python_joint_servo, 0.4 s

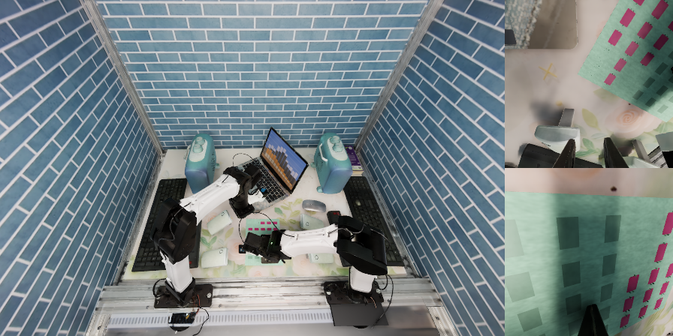R joints 71 105 59 -33 22 -21, 172 -5 15, 42 2 -91, 91 0 42, 0. L joints -37 104 86 -70 0 23, 272 98 118, 2 -1 -100, -87 -50 -1, 24. Camera -129 64 884, 64 -1 -77, -2 -100 0
right.servo_j([1.244, 1.840, 1.021, -0.583, 0.391, -0.373])
right.gripper.move(0.000)
left.servo_j([-0.648, 1.815, 1.493, -1.218, 0.002, 0.397])
left.gripper.move(0.024)

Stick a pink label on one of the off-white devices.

right.servo_j([1.244, 1.858, 1.016, -0.581, 0.373, -0.369])
right.gripper.move(0.001)
left.servo_j([-0.770, 2.006, 1.709, -1.252, 0.006, 0.526])
left.gripper.move(0.025)
